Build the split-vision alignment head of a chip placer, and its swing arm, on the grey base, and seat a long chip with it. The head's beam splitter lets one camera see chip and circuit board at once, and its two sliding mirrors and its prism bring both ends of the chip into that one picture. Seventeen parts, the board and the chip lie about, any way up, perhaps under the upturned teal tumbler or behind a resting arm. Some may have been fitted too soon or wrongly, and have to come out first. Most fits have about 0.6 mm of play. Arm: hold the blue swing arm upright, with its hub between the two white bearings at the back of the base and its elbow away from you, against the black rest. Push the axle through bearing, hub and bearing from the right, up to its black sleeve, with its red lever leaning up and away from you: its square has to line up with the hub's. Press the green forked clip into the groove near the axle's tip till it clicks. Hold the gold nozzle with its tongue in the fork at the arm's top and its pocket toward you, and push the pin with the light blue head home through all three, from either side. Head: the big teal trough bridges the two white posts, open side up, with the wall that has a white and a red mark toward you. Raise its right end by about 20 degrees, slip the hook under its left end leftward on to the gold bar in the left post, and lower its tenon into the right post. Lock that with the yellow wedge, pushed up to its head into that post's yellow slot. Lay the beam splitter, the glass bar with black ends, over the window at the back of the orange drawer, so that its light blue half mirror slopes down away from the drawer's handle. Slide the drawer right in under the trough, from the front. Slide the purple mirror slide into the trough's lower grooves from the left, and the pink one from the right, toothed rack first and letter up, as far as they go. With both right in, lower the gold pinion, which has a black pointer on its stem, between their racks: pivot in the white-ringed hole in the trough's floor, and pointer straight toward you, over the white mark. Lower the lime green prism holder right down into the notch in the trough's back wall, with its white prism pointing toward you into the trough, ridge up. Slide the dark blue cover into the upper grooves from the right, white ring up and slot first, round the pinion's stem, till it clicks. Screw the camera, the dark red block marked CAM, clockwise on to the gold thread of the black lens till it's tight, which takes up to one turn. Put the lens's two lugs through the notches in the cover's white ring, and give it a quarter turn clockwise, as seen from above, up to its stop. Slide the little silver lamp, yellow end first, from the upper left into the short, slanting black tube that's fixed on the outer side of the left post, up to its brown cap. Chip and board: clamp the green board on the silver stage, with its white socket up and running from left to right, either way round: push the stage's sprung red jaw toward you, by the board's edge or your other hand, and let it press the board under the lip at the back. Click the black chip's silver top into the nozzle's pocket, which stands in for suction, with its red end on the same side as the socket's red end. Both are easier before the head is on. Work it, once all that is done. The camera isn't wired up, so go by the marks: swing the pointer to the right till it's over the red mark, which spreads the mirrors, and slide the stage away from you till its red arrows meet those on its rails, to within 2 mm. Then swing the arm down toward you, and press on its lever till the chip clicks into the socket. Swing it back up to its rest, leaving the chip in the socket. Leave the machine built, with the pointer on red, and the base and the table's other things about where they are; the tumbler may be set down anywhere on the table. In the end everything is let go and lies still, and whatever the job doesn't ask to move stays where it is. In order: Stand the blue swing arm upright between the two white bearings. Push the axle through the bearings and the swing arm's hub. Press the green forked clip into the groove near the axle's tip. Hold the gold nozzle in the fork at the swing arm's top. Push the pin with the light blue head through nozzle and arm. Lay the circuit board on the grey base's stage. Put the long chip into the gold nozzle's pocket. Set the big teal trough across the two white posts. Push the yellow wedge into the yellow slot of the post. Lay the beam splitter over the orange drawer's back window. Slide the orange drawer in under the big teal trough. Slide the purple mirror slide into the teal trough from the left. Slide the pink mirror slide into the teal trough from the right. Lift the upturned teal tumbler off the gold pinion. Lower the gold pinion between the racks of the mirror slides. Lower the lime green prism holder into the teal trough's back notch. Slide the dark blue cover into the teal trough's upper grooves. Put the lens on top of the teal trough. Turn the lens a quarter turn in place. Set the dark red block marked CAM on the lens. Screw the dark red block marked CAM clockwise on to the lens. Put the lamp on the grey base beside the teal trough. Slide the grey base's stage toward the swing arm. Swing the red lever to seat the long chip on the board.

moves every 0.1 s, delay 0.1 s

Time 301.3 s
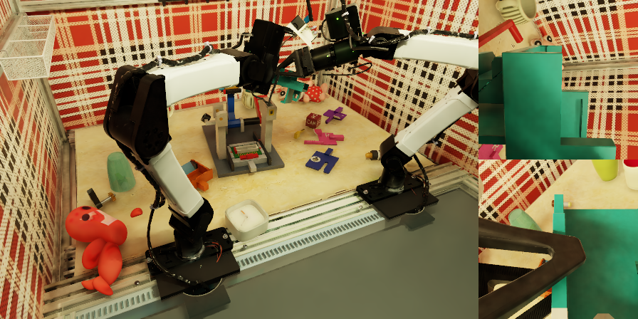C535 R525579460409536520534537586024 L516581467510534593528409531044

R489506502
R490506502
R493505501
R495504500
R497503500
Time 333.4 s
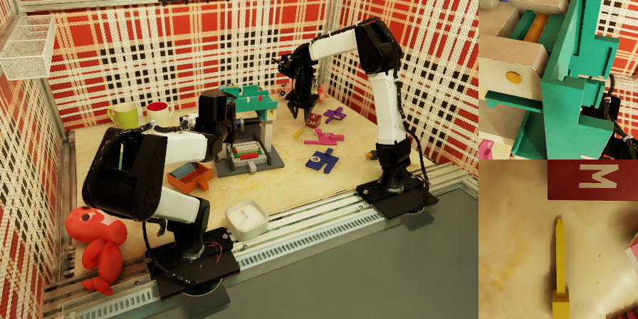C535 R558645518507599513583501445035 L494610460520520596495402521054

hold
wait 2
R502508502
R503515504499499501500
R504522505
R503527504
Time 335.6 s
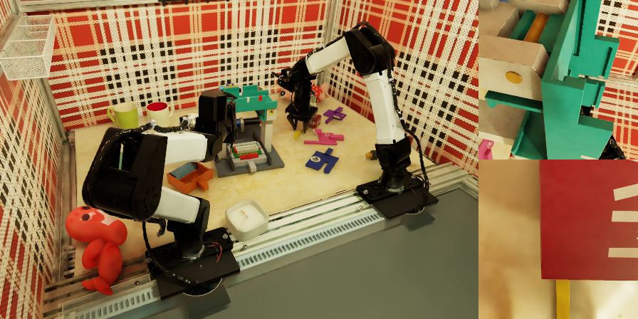C535 R559659521507599513584501445035 L494610460520520596495402521054

R502506498
R501504498
R500503499
hold
hold
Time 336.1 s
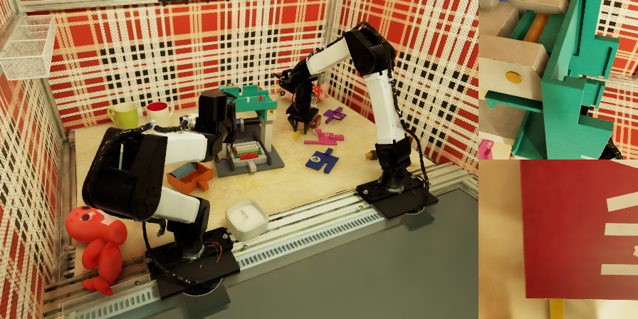C535 R560660520506599512584501446035 L494610460520520596495402521054

hold
R500500500500501500465
R500500500500501500465
R501500500500501500485
hold
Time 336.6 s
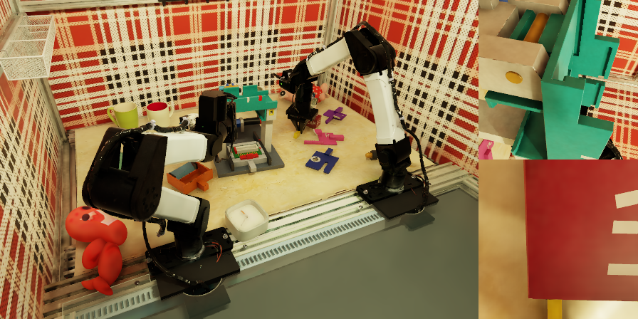C535 R559660520506599512584502446005 L494610460520520596495402521054

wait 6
R498487495500499501496 L505496497500504508500
R495475490 L510492495501507516500
R491467478498498504496 L512488494501509520495
R486459469497497507496 L512485494502509521495
R481455464497495510496 L510488495501508521500
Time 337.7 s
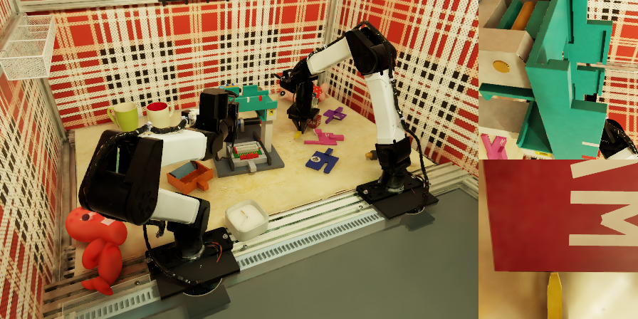C535 R559656516505599509584501446005 L496607459523520595510402519050

R481459458496495510496 L509492494500507521500
R482465455495495510496 L509493494500507521500
R483468454494496509496 L508492494500507520500
R482468455494496510496 L507491494501506521494
R482467456495496510496 L507491494501506521494
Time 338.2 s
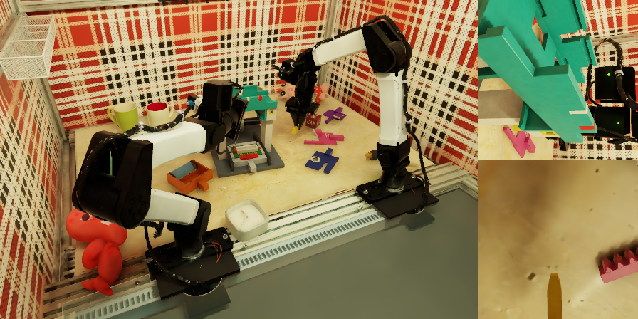C535 R552645502494600504587508451005 L501603457527524593533407515047

R483467455495496510496 L507492494501506521500
R484467455495496510496 L507493494501506521500
R484467455494496511496 L507493494501506521500
R484468455494496511496 L507494494501506521500
R484468454494496511496 L507495494501505521494
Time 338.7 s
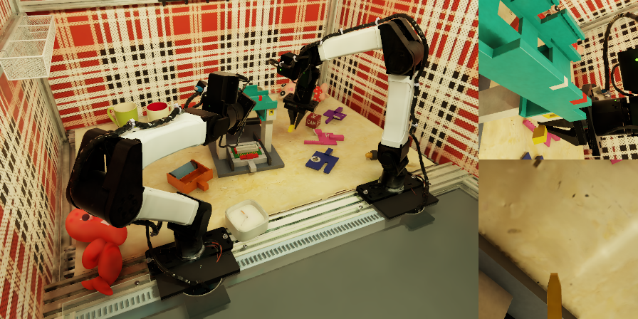C535 R546637488484599498588514455005 L505600454530528591552415508045

R484468454494496510496 L507497494500505521494
R485468454494496510496 L508498494500505521500
R485468455494496510496 L507498494501505521500
R485467455494496511496 L507500494501505521500
R485467456494497511496 L506501494500505521500
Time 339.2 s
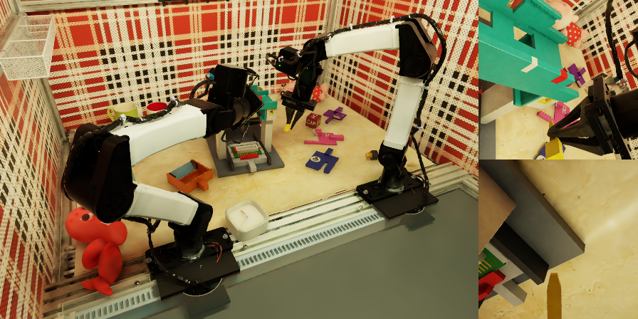C535 R540628473474596491589520459005 L509597451532531589570428500039

R485466456494497511496 L506500494501505521494
R484465456494497511496 L507499494501505521494
R484464457494496512496 L507500494501505521500
R487469470496498511496 L508501494502505524500
R491474483498499509496 L509502493502506526500
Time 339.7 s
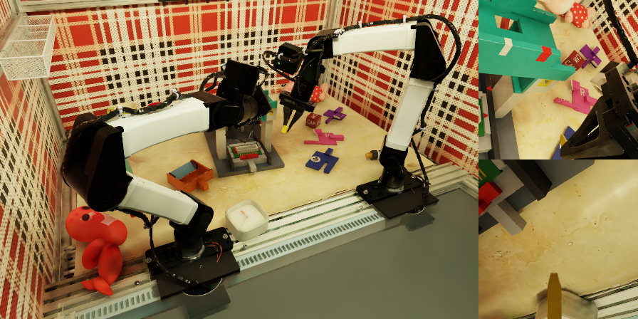C535 R534621456467593482589525462005 L514597448533537587585448490034

R494479493499500507496 L510504491502507528495
R495481495500499506496 L510504491502507529495
R495482495501499506496 L509506492503507530500
R495482495501499506496 L508505492503507530500
R496484496501499505496 L507506493503507530500
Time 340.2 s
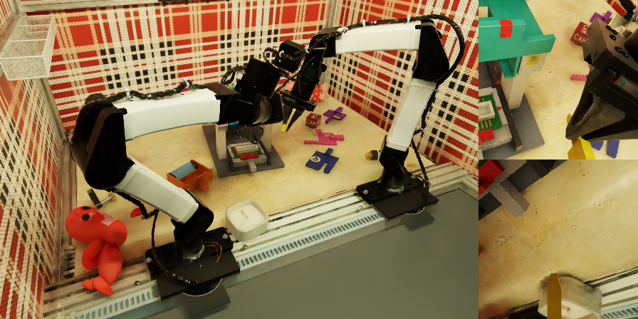C535 R534619455465592482588526460005 L522600444531545584594475478030

R497489497500499504496 L507507493503507530500
R499495499 L502506496503504523500
L501505496503504521500
L500504497503503520500
L503503496503504519500
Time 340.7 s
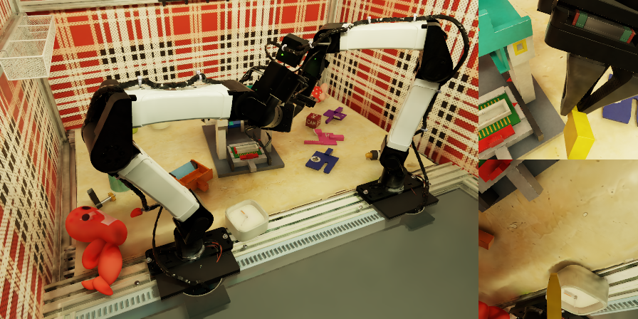C535 R533615454461590482587530461005 L526603441526550582594505467030

L500502498502502515500
L499502499502502513500
L499501499502502513500
L502501498502503514500
L503502497502503515500
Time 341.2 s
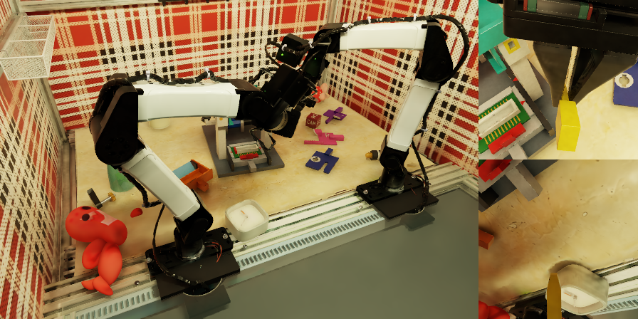C535 R533615454461590482587530461005 L528604439524552582591518462030

L501502498502502513500
L499500499501500509500
L496499501501499506500
L496497502501498504500
L496498501501498504500
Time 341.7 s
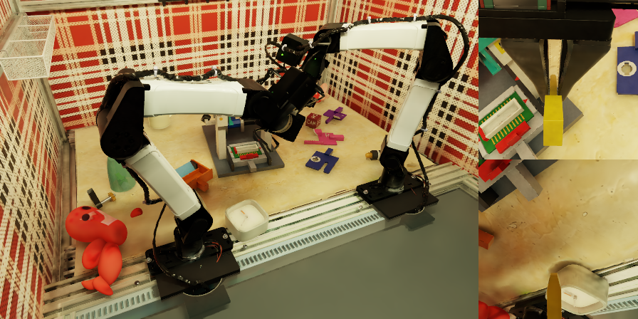C535 R533615454461590482587530461005 L530605438522553582587527459030

L497498501501498503500
L498498501501499503500
L498499501
hold
hold
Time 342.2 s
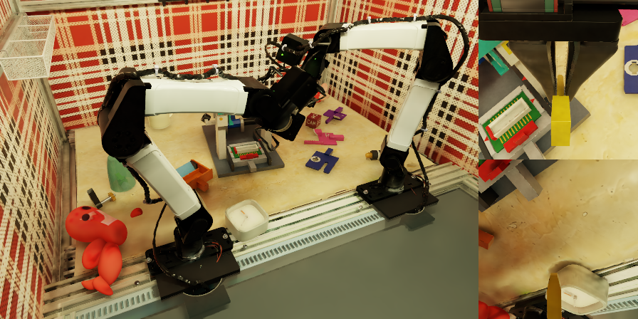C535 R533615454461590482587530461005 L529605439519553583587530460030

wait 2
L501503506500499500500
L501506512501498500500
L503509517
L504510520
L504509514
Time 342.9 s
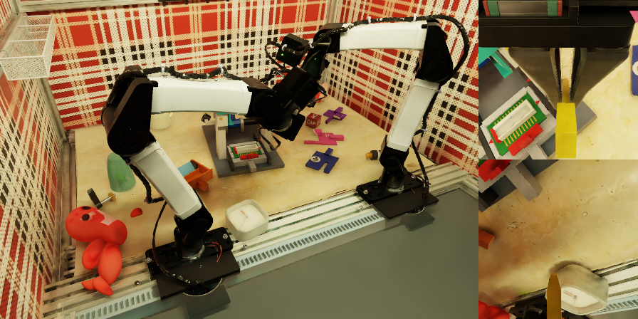C535 R533615454461590482587530461005 L529606442516553583587533463030

L505512511
L506514509499503498500
L505515509498502499500
L505514507498502499500
L505513506498502499500
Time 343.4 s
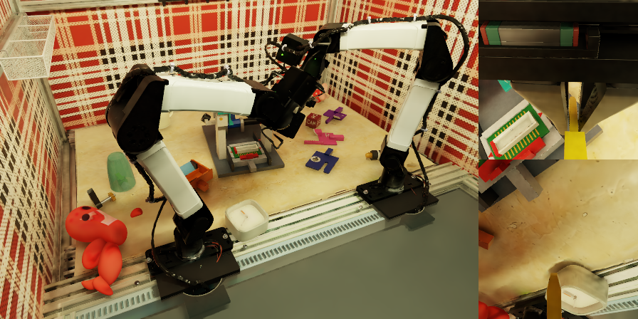C535 R533615454461590482587530461005 L530607447516552584587533464030

L504512506499502498500
L504513507499502498500
L504514507499502499500
L504512505498502499500
L503511502498502499500
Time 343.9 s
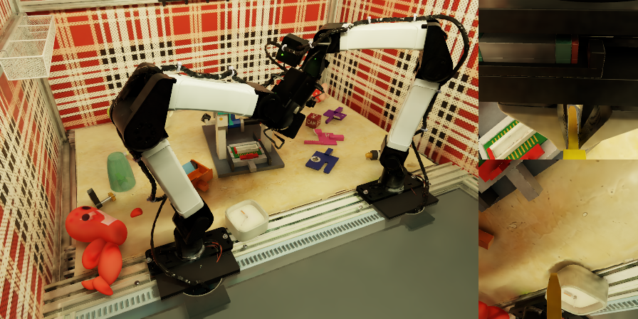C535 R533615454461590482587530461005 L530609449516551584587533464030

L502509500498502498500
L502508500499502498500
L501508500
L501509499
L501507499
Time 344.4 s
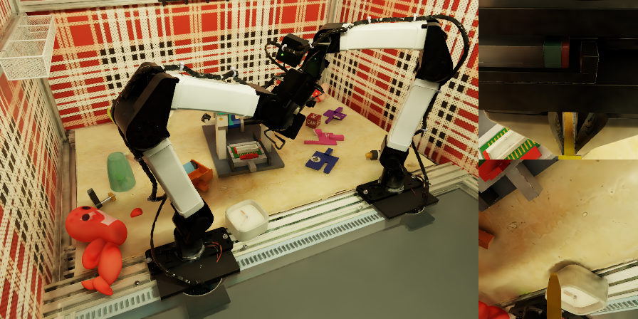C535 R533615454461590482587530461005 L531611450517552584587532463030

L501502499
hold
hold
L499499500500500500470
L499499500500500500470
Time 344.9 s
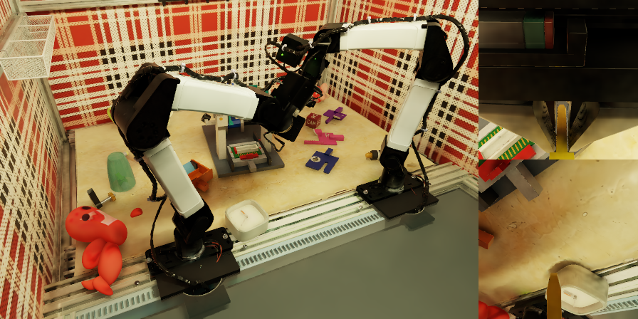C535 R533615454461590482587530461005 L531612450519553583587531461012

L499499500500500500488
L498499500500500500490
L498499500500500500490
L499499500500500500490
R502502499
R501501499
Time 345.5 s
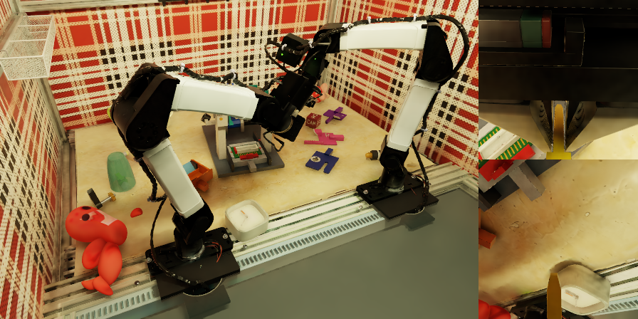C535 R532615454460590482587531461005 L531612450519553583587530461011

R501501499
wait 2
R501501500500500500514
R501501500500500500512
R501501500500500500510
hold
R498498501
R498499501
R498498501
R498499501
R498498501
R498498500
R498499500
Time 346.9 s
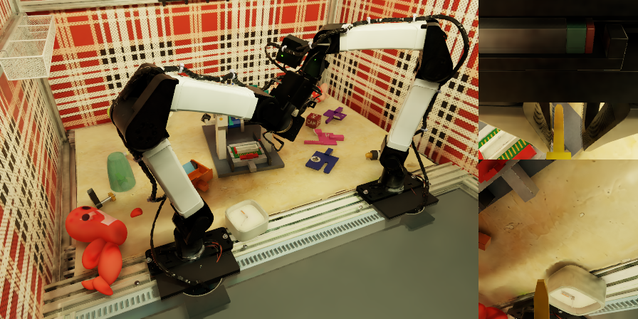C535 R533616454462590482587529461017 L531612450519553583587531461011

hold
hold
hold
hold
hold
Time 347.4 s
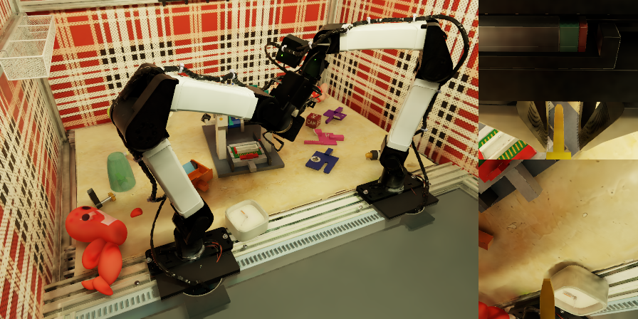C535 R533616454461590482587530461017 L531612450519553583587531461011

R504492502
R507485504
R513472507
R517460508
R517466515500502506500 L501502502505495497490
R518479519498503511500 L502504505511490494490
R517489523497504515500 L502507508515485491490
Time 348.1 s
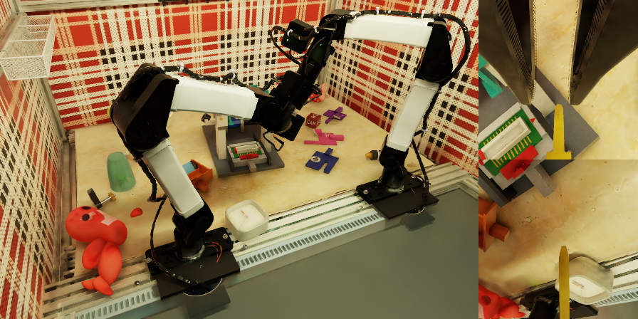C535 R536606459457589484585534460017 L531611450517551584588531464011

R512492525497504518500 L502510509517483489490
R504490525498503521500 L500505511519482487490
R501488526499502523500 L499500512521481485490
R500486526500501524500 L499497511522481484490
R499484525501501524500 L499496510521482484490
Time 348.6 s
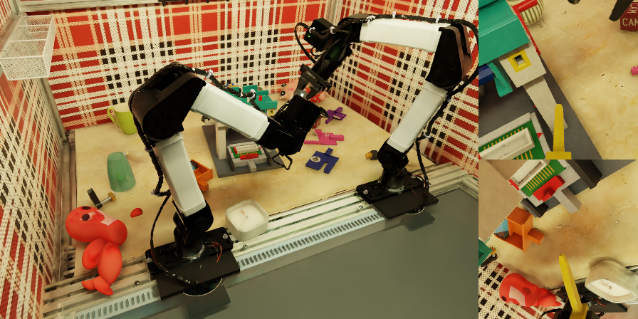C535 R543606472437577486571548448017 L531617454502531595596527489011

R497485516501499519500 L498494507516486487490
R495486507502498514500 L498494506516486487490
R494488500502497509500 L498496506518485487490
R496490499502497507500 L497502507519483487490
R498492499501498505500 L494503507518483488490
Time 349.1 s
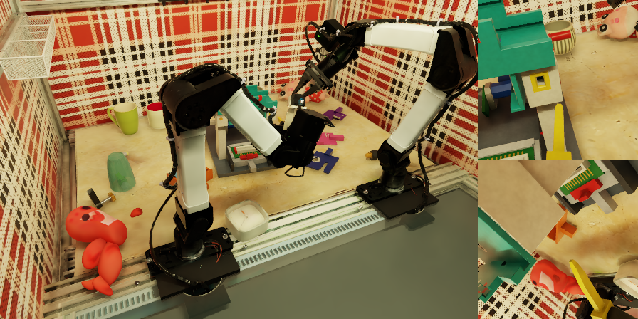C535 R543604476427567487563558448017 L532619457487512598598513512011

R498493499501498504500 L493495504515487489490
R499495499 L492488504511492491490
R500497500 L493486505507496493490
L495490507504498496490
L496497509
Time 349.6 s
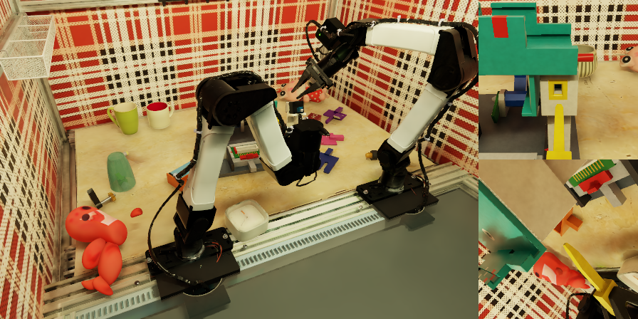C535 R542602476425565486562560450017 L531618459476501597597502524011

L499499510501500500490
L502501508
L503502506
L503502504
L504502503500502502490
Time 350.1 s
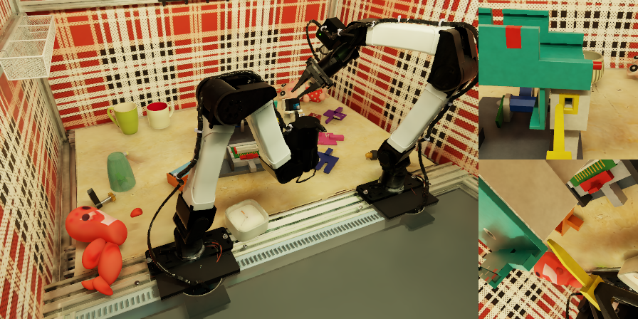C535 R542602476425565486561561450017 L529617461473500596596499527011

L504502503500502503490
L504502503500502503490
L503502502500502502490
L503500502
L503499501
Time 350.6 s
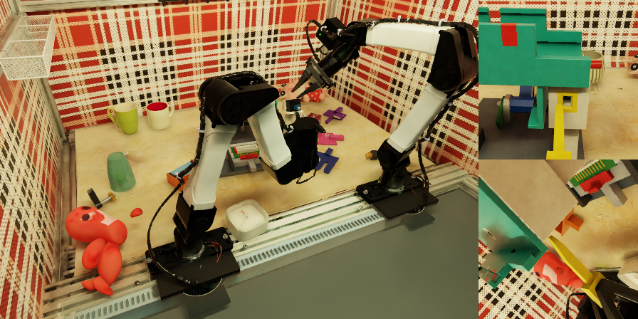C535 R542602476425565486561561450017 L529618462474500596596501526011

L502500501
hold
hold
hold
hold
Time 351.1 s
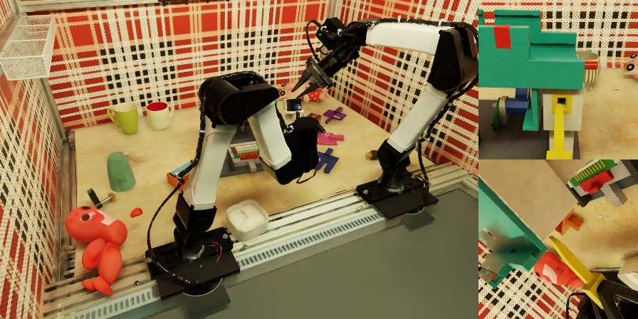C535 R542602476425565486561561450017 L530618462475500597597501525011

hold
L500501501499500498490
L501502502499501497490
L500502501
hold
L500497500
L499496499
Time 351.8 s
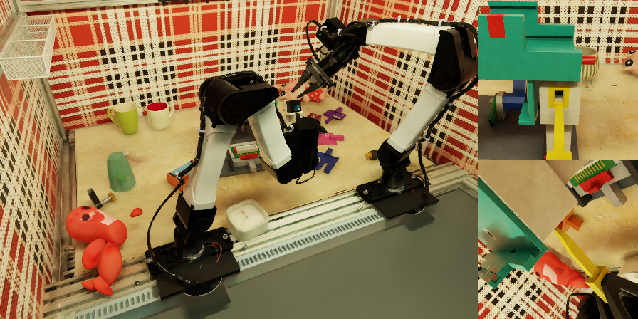C535 R542602476425565486561561450017 L530619462476501597597500524011

L499496499
L499495499
L499495499
L499496499
L499498499
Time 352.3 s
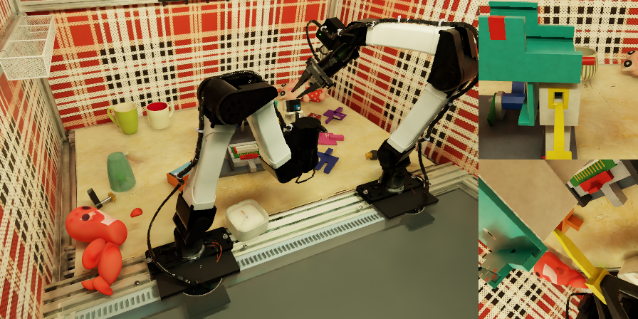C535 R542602476425565486561561450017 L530619462476501597597499524011

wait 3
L499501500
L499501500500500499490
hold
hold
L499501502
L499501503
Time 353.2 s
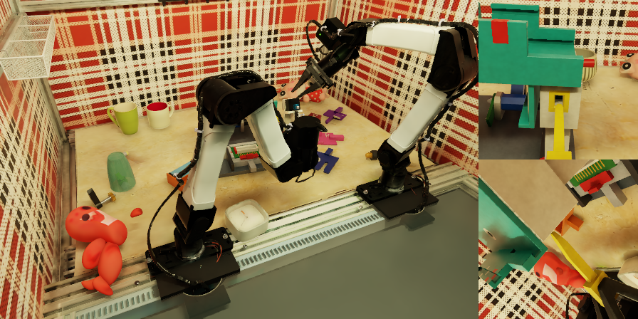C535 R542602476425565486561561450017 L530618462476501597597497524011

L499501504
L499500503
L500500503
L500500503
L501500503
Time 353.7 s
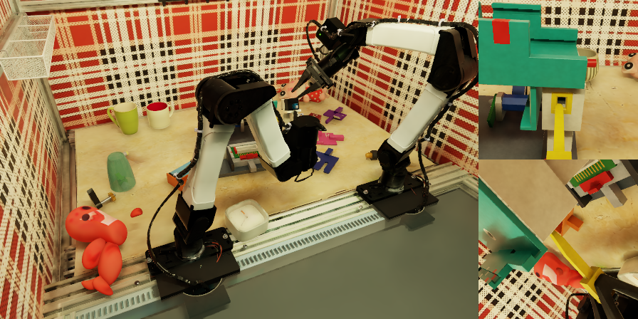C535 R542602476425565486562561450017 L529618463476501597597498525011

L501500502
L501500502
L501500503
L500500503
L501500503
L501500503
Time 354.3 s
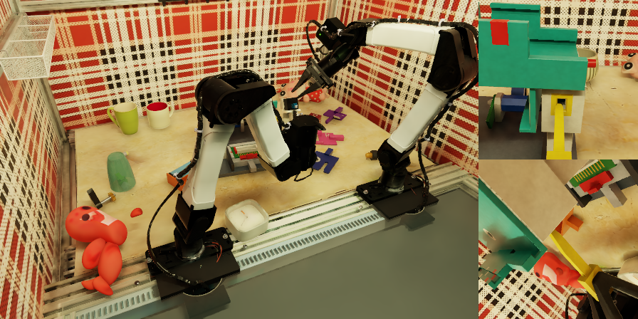C535 R542602476425565486562561450017 L529618464476502597597498524011

L500500503
L500500503
L500500503
L500499503
L500499503
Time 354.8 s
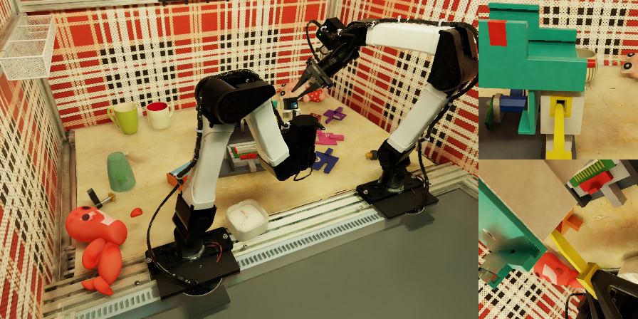C535 R542602476425565486562561450017 L529619464476502597597498524011

L500499504
L500499504
L499499505
L499499506
L499499506
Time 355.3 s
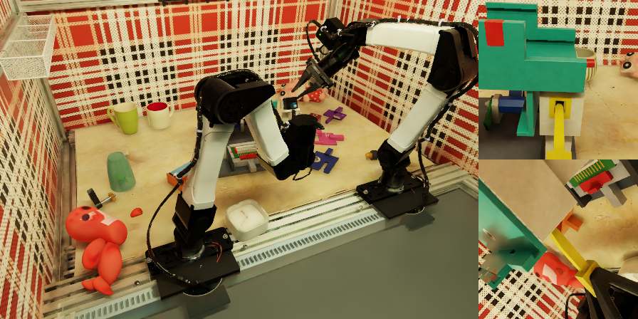C535 R542602476425565486562561450017 L529619465477502597597498523011

L499499506
L500499504
L500500503
L500500502
L500500502
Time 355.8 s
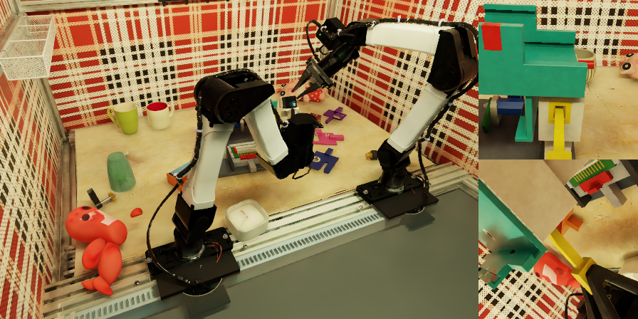C535 R542602476425565486562561450017 L529618466477502597597498523011

L500500502
L500500502
hold
L501502500
L501502500
L501502500
L501502500
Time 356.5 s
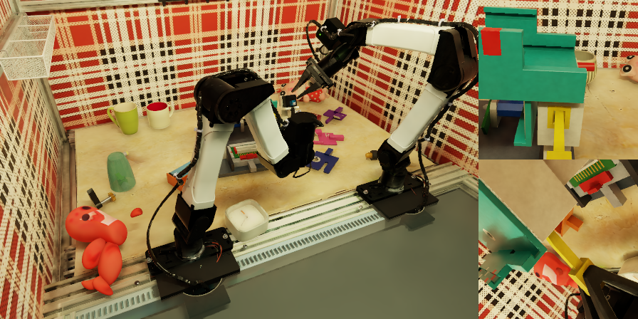C535 R542602476425565486562561450017 L529618467476501597597497524011

hold
hold
L499501504
L498500507
L497500511
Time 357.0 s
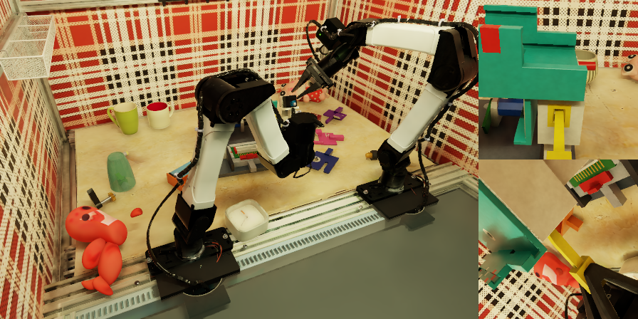C535 R542602476425565486562561450017 L529618468476502597597497524011

L496500512
L495500512500499501490
L495500512
L495499512
L494499512
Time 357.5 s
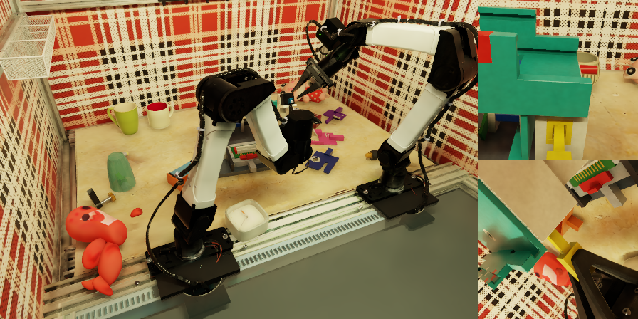C535 R542602476425565486562561450017 L528618472476501597597497524011

L494499512
L493499513
L494499509
L494498509
L494499511
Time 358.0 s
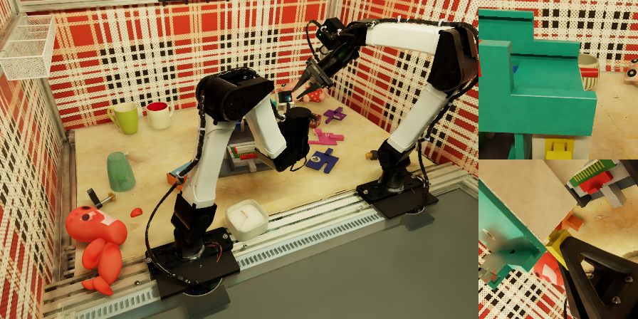C535 R542602476425565486562561450017 L527618475476501597597497524011

L494498512
L491498512501497500490
L489498513501497500490
L488497513501497500490
L489497510
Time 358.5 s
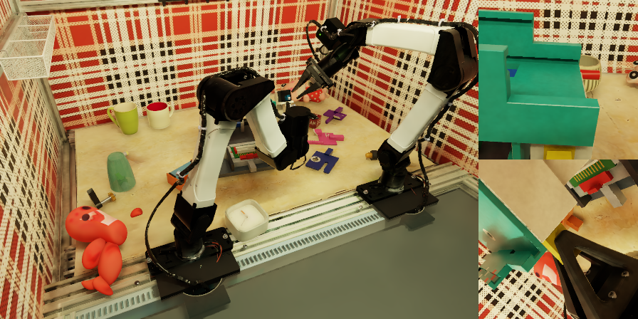C535 R542602476425565486562561450017 L526619477476501597597497525011

L491497507
L490498507
L490498507
L490498507
L490497507
L490497507
L490497507
L490497507
L490498507
L490497507
L490497507
L490497507
L492498505
L495499503500499500490
L497499502
L499500500500501500490
L500500499
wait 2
L500500499500501500517
L500500499500501500517
L500500499500501500515
hold
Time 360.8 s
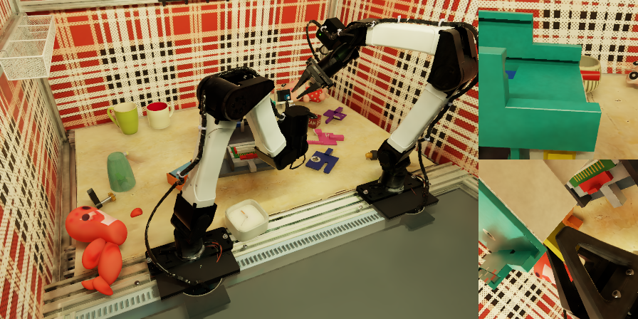C535 R542602476425565486562561450017 L526619477475501597597497525027

hold
hold
hold
hold
hold
L499498500
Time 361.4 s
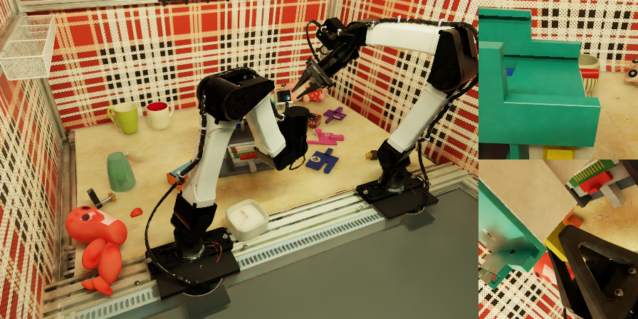C535 R542602476425565486562560450017 L526619477477501597597497524027

L499498500
L499498500
L499497500
L499498500
L499498500
L499498500
L500498500
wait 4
L503500486
L506500471499500500500
L503502459493504502500
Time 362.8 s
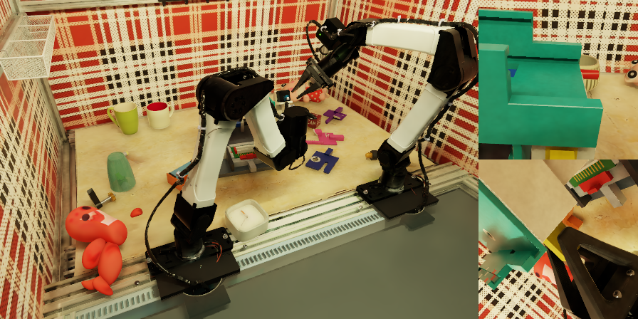C535 R542602476425565486562560450017 L526619476477501597597497523027

L502503453488507503500
L496505464487506504500
L487513468484507507500
L479525468479509512500
L481528472480508513500
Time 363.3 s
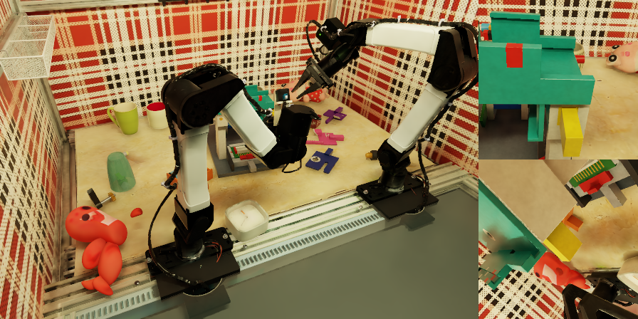C535 R542602476425565486562560450017 L524615460487512598599498513027

L476524478480509511500
L470526483479511512500
L470527486480511512500
L465523489479511512507
L467523491478514512507
